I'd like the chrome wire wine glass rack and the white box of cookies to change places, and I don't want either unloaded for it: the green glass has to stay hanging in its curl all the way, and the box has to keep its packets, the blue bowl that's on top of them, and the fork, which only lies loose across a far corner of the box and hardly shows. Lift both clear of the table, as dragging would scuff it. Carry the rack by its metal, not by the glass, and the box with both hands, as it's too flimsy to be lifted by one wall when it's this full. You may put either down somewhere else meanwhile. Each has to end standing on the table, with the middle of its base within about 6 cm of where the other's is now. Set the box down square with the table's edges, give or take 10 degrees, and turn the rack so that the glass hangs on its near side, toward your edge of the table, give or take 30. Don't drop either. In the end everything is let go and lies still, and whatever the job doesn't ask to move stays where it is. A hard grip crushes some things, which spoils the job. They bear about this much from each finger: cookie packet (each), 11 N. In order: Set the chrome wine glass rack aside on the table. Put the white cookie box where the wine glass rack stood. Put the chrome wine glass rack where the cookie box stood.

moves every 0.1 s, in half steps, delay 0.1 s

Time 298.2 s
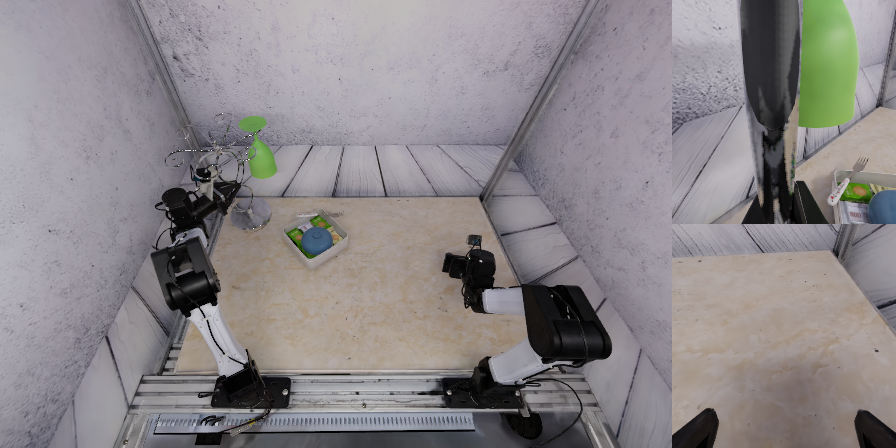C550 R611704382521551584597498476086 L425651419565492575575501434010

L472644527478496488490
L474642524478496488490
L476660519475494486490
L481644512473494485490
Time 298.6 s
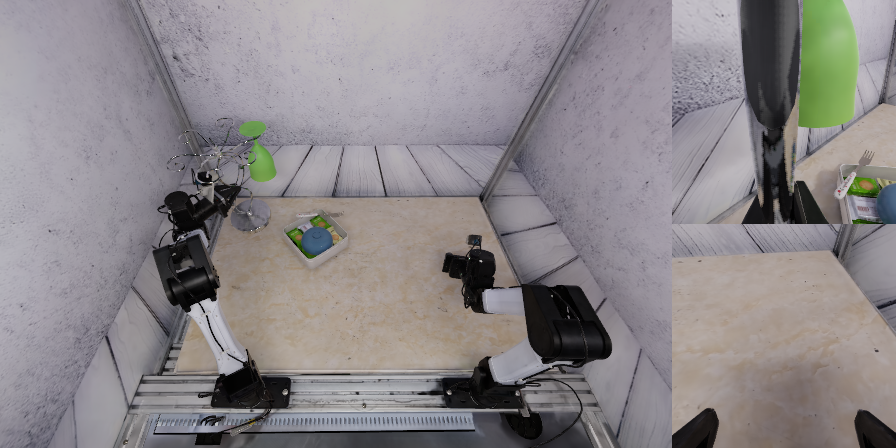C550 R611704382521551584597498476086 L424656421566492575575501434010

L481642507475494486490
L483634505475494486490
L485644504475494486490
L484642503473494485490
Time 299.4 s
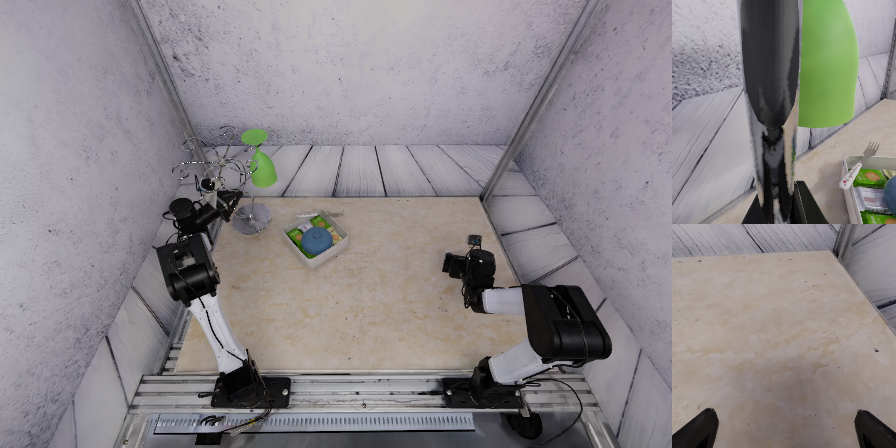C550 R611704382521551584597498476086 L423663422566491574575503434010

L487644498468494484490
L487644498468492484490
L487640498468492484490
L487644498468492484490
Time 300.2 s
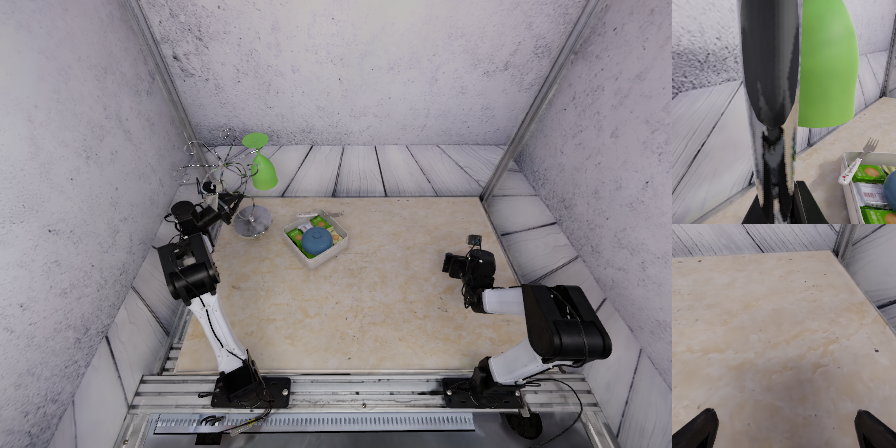C550 R611704382521551584597498476086 L423666422566491574575502433010

L488644495468496484490
L492644494466498483490
L492638494464498483490
L490634495466498483490
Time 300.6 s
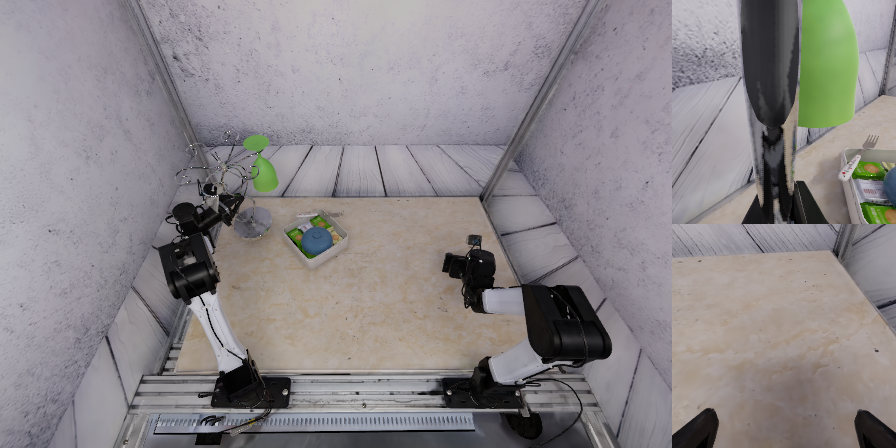C550 R611704382521551584597498476086 L423668422567491573574502433010

L488630495466496483490
L487630498466494483490
L487630498466494483490
L485630498466492483490
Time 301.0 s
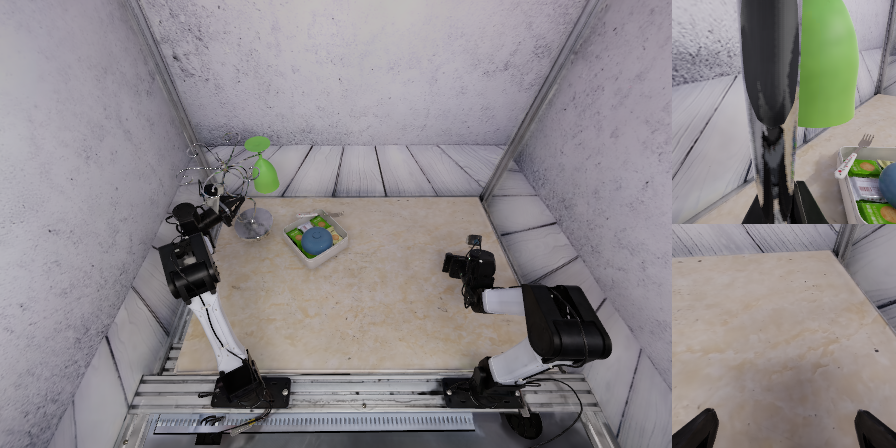C550 R611704382521551584597498476086 L424668421568492572573502432010

L487624498468492482490
L491606498470494484490
L496570501480498489490
L498552501483498490490
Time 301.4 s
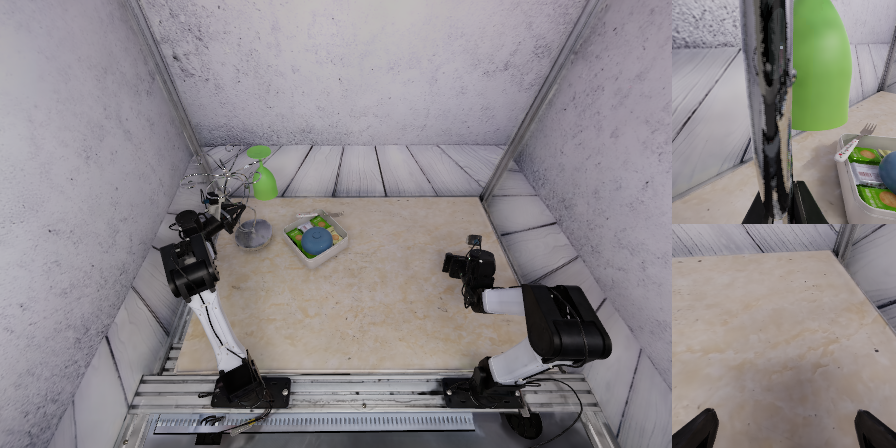C550 R611704382521551584597498476086 L422678421566494575575495434010

L499548498483500490490
L501546498483500490490
L501544498483502490490
L503544497483502490490
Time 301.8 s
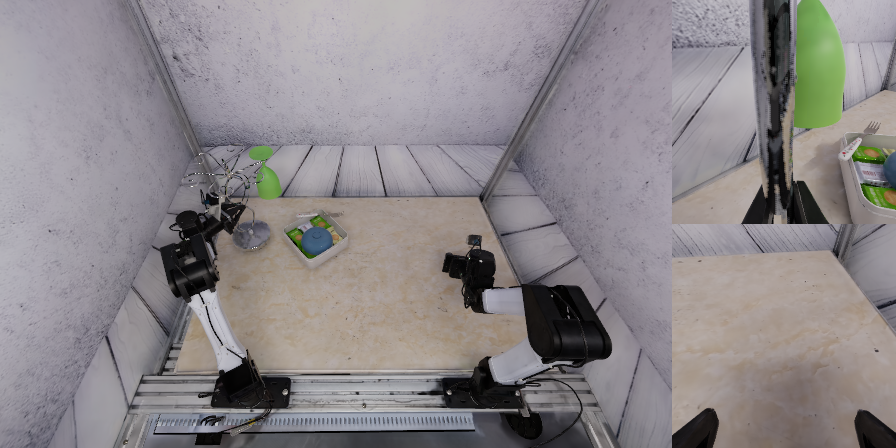C550 R611704382521551584597498476086 L422678422565494576575496434010

L503542497483502490490
L503542497483502490490
L503542497483502490490
L503540497485502490490
L503540497485502490490
L504510499495502497490
L506478498507502504490
L506476498508502506490
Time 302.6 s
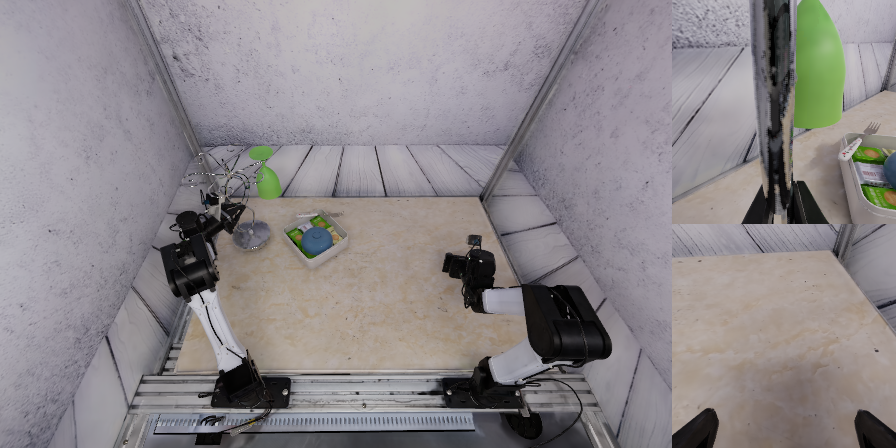C550 R611704382521551584597498476086 L422678422565494575575496434010

L506476498508502506532
L506476498508502506532
L506476498508502506525
L506476498508504506500
L506476498510504505500
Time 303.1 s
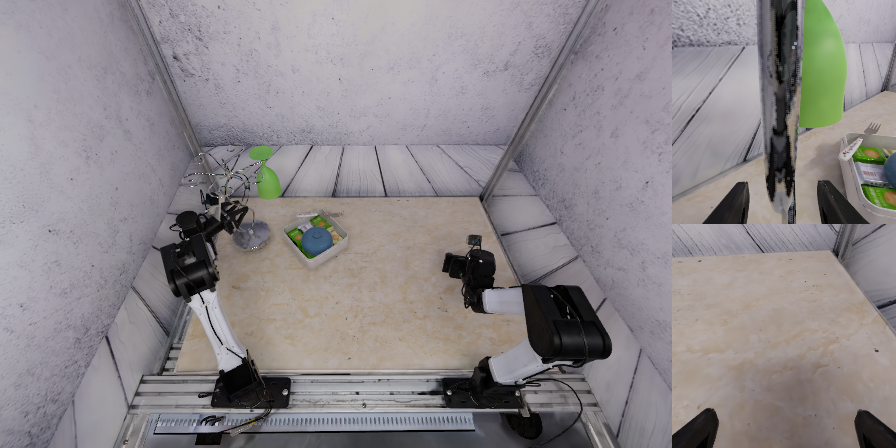C550 R611704382521551584597498476086 L422678422565494576576495435041

L506476498508504506500
R494500502500498500460 L501476489510502505500
R489500505498498501460 L495478483508500506500
R472498512496494501460 L482478459507494504500
R460496520496490501473 L470480438507488504500
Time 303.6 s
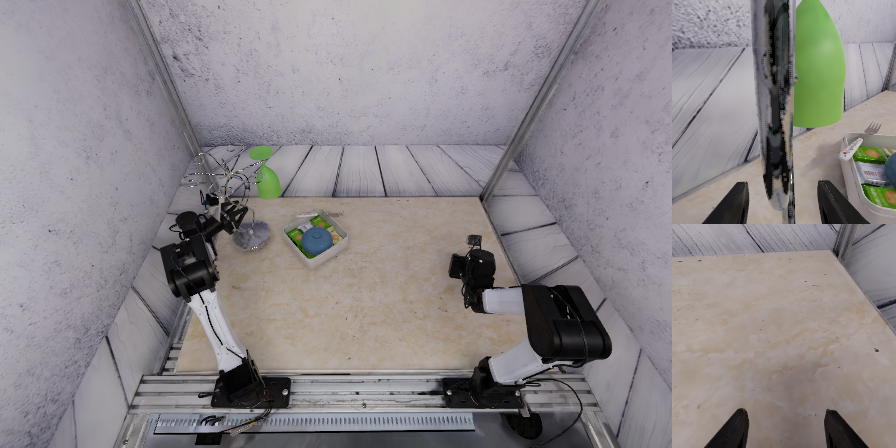C550 R611704382521551583597498477043 L421679421565494576576496435041

R444494529494486500482 L461468422510480505500
R438496530492486500495 L456456419512472507500
R446500524492490500500 L467452435513474509500
R443500525490488501500 L480458452507472508500
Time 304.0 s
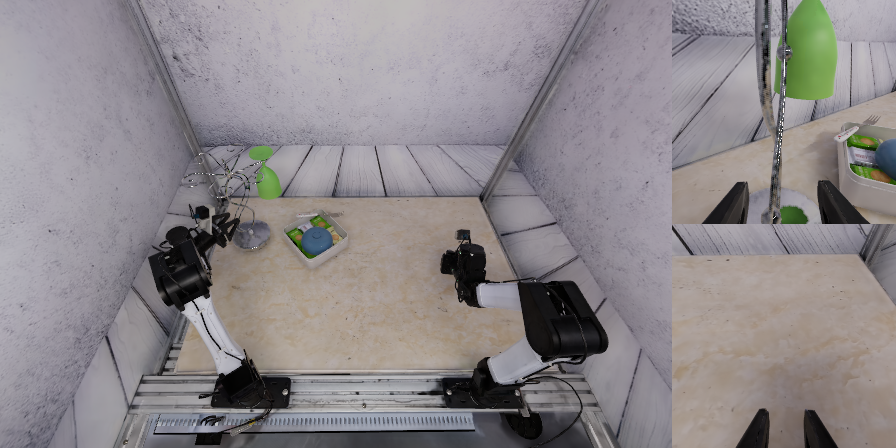C550 R602703387513553584599498486021 L415680409556495583582492444041

R437502527487488499500 L489466463500470506500
R439500528490488501500 L496474470495472504500
R433498528488486501500 L500484477488470501500
R433502528485486500500 L504494484481470499500
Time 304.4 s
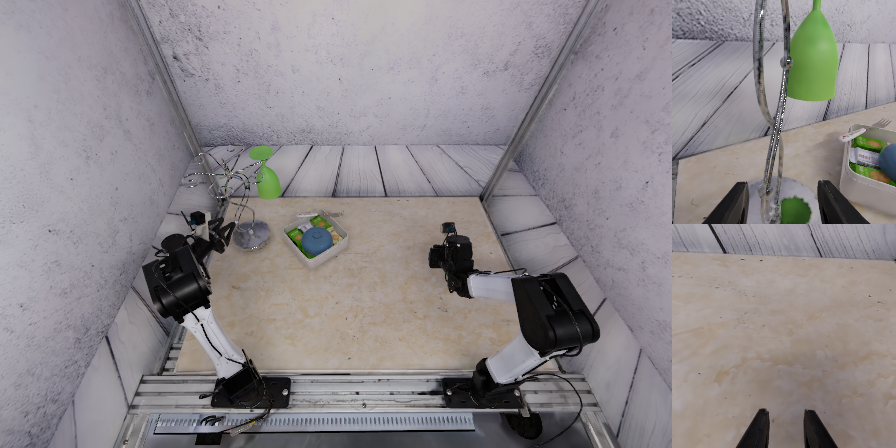C550 R592702392506556583600497495021 L414677402545497589589492455041

R436502525487486499500 L509502489480472497500
R428502525487484499500 L520506496479472498500
R426504524485484500500 L530512502474472497500
R431504522485484500500 L529512500476474496500
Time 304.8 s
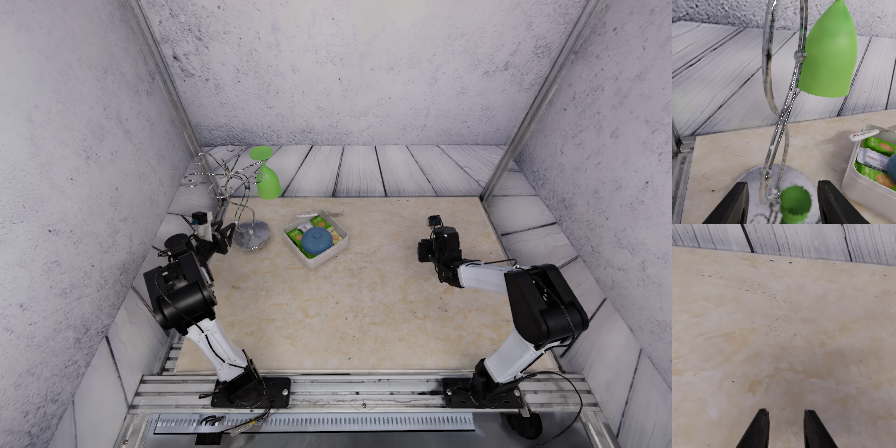C550 R581701397500559580600496503021 L415678401532506595594486469041

R426502524486482502500 L534508501475472499500
R423504522484482503500 L534512501475470499500
R429506521486482502500 L534512501475472499500
R423504520486480502500 L535512500474470497500
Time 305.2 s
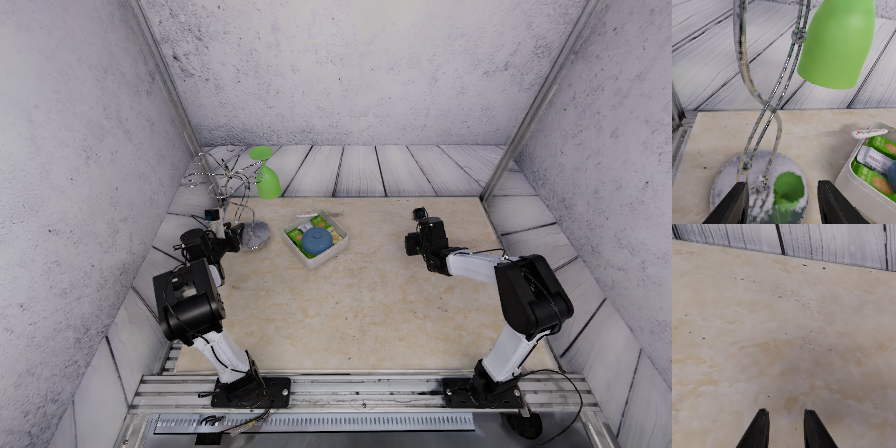C550 R570699402493563577599497512021 L421680402521518596597482482042

R420506519484480501500 L535512498474466495500
R426504517485482500500 L532512497476468495500
R421504516485480500500 L537512498476468495500
R421508514484478501500 L532512497473464493500
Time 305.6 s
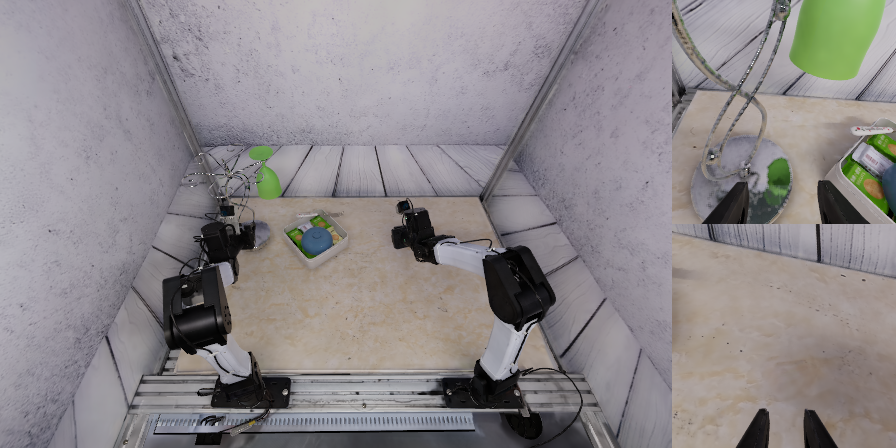C550 R558698407485566573598498521021 L429682403510530595598481496042

R427510515485480500500 L527506499477466494500
R423510514485478500500 L530494504479466493478
R418510511485476498500 L529488508479462493478
R424508511487478499500 L525484507482466495488
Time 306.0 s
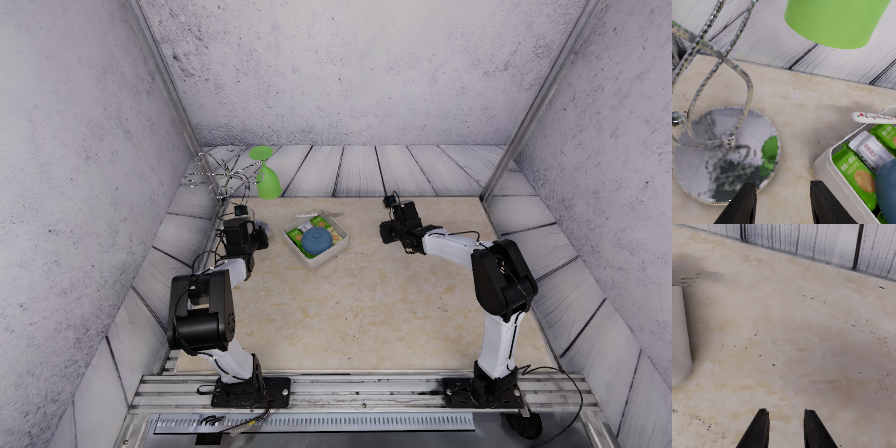C550 R547698411478570568595500530021 L437687403499544590597479511026

R420508511487476499500 L533490507481464493500
R419512509485476500500 L535502505477462492500
R426512511487478499500 L530508504477464492500
R421514508487476499500 L539520505473464493500
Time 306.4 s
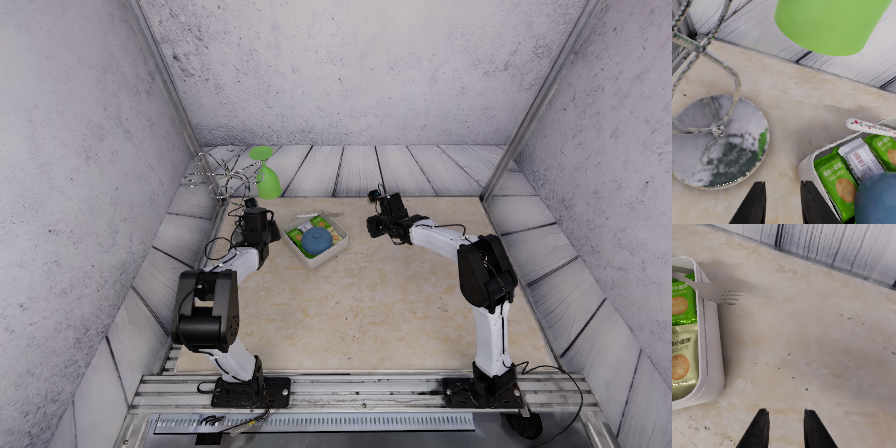C550 R534697415471571564592502540021 L444685406489552584594479526020

R422516504487476499500 L538528502471462494500
R430514503488478501500 L531526499474464495500
R437516499490480501500 L532528495474466497500
R447516497490482501500 L523530491475466501500
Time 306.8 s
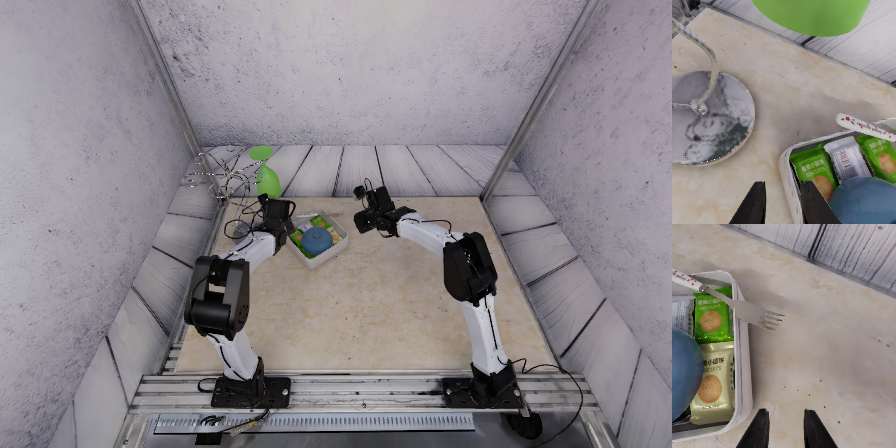C550 R523697419464573558587505548021 L452688408480563575589480540020

R451514497492482500500 L521530492478468502500
R459514495492486500500 L515524487482474501500
R465514494494486500500 L511520487484478503500
R469514494494488500500 L507516488487480504500
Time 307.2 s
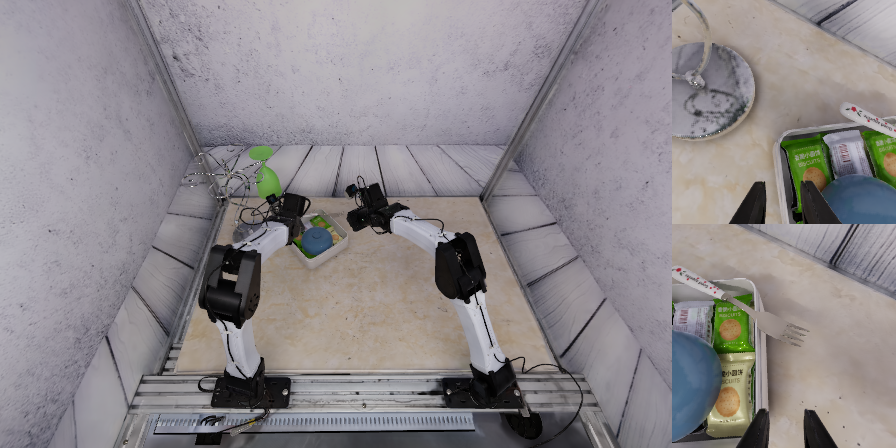C550 R517697420460573555584506553021 L456692409472570566584485552020

R470514496496490499500 L507514494488482503500
R472514496496490499500 L510514493491484505500
R473512493496490499500 L508512491491486505500
R473512493496490501500 L508510493493486504500
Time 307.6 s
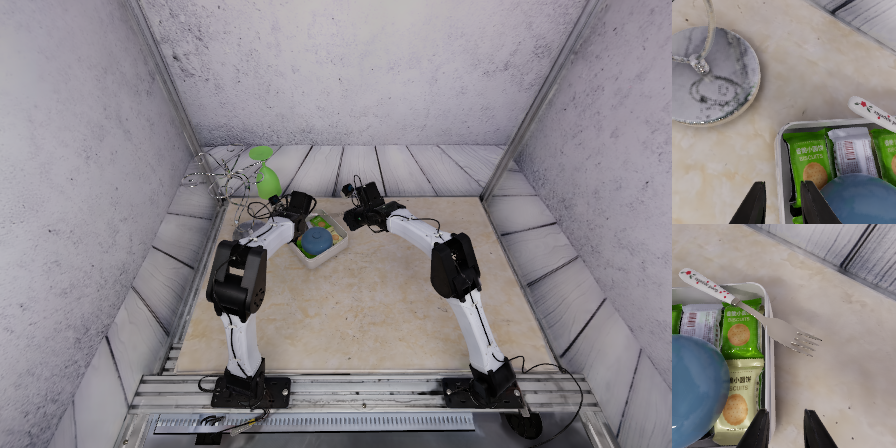C550 R514697421458573553583507556021 L458694408468573560580488558020

R474510495496492501500 L509508495493486504500
R480512495496492501500 L507504496495490504500
R484512494496494499500 L503502495497492503500
R488512493496494499500 L500500494499494504500
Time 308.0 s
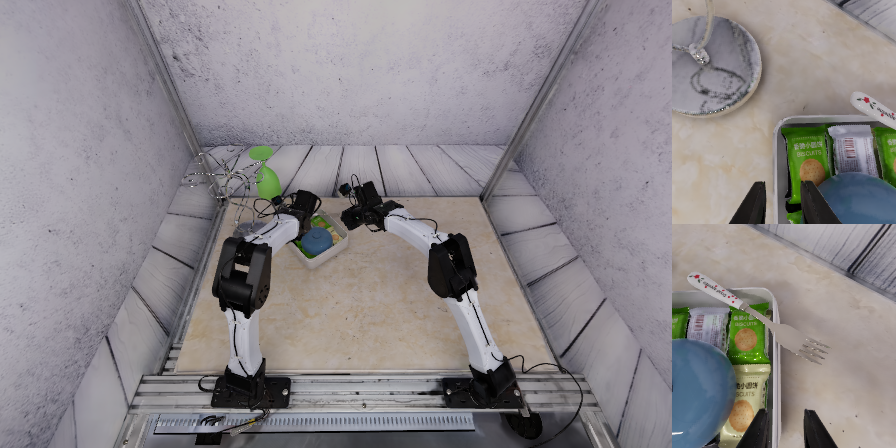C550 R512697421456573552581507557021 L459696408465575556578490562020

R490512493496496499500 L499498496499494504500
R490512493 L499498498499496504500
R490512493
R490510495
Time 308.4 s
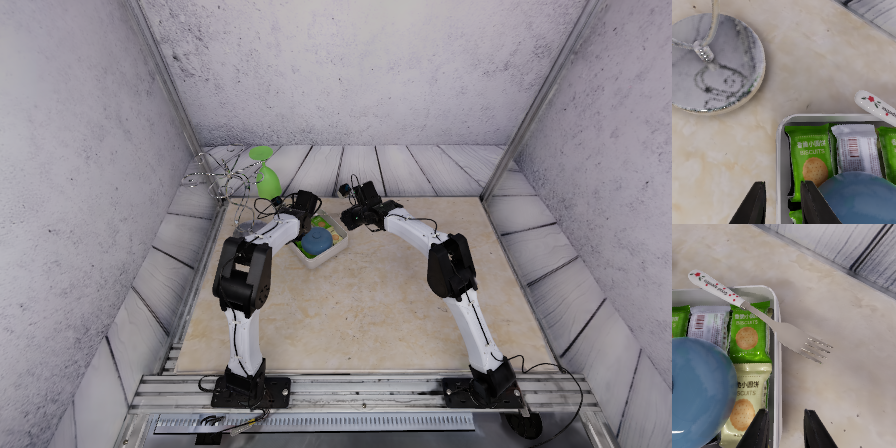C550 R511698421456574551581508558021 L459696408464575555577490563020

R493506496
R498502499
hold
hold
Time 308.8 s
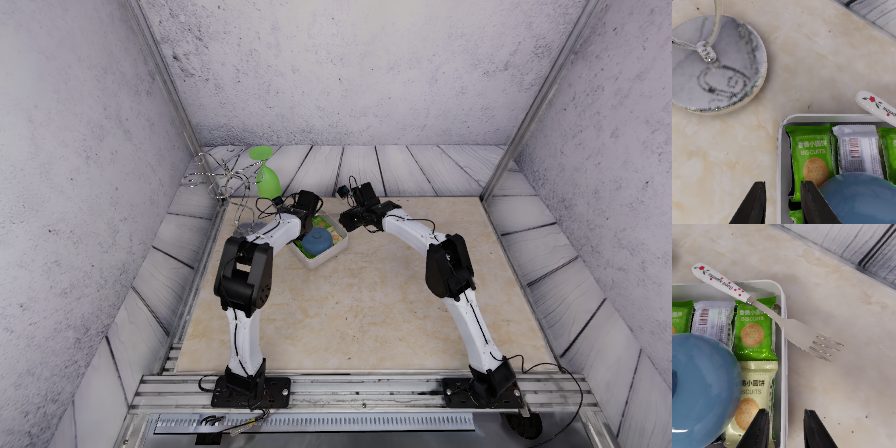C550 R510699420456575550580508559021 L459696407463575555577492564020

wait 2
R499504502 L500506500
R497508503 L500514500
R489524505 L498530499
R484538509 L496546499
R482544511 L493558498498500501500
R482538511 L492558500
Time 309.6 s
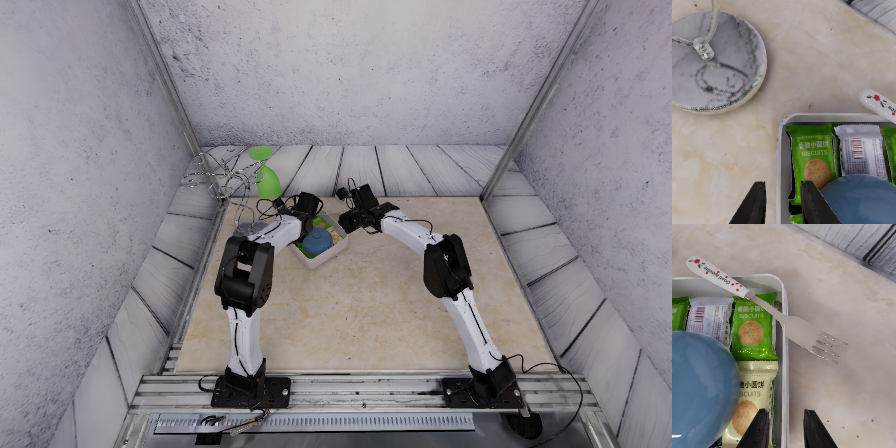C550 R509703420456576549580509559021 L459699407462575555577492564020

R485524515505500503500 L495546504
R488508516507500504500 L497532503
R488500516507502504500 L495526504500500500500
R489502513507502504500 L494526502
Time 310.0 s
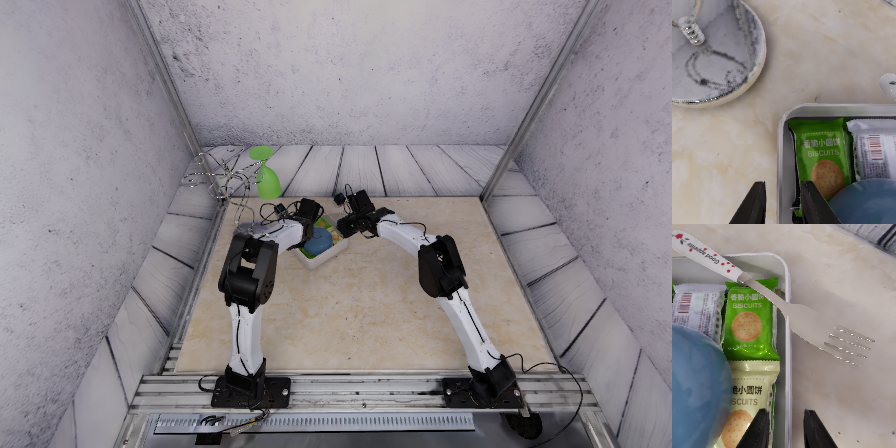C550 R508709421456576548580509560021 L459705408462575554577493564020

R489506513506502505500 L492530500
R491510511 L492528500
R493514510 L492524500
R493510510 L489524499
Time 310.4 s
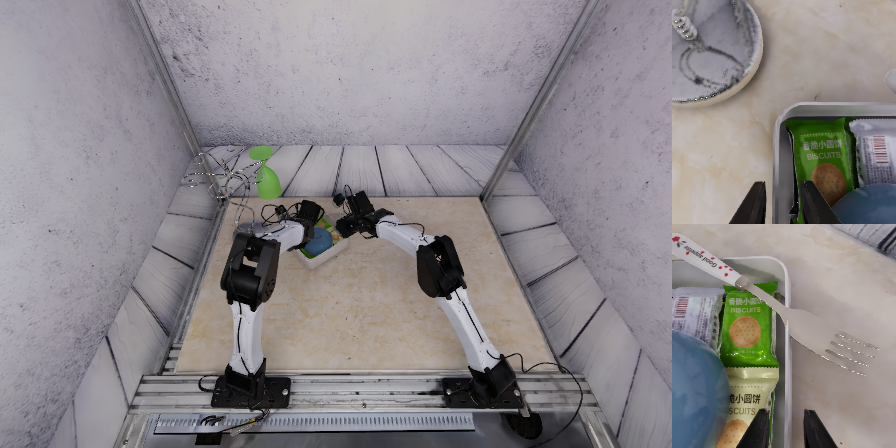C550 R507711422456576548580508560021 L459707409462575554577493564020

R492502509 L489522497
R492496509 L488518495
R494494508 L488516495
R494494508 L488514495
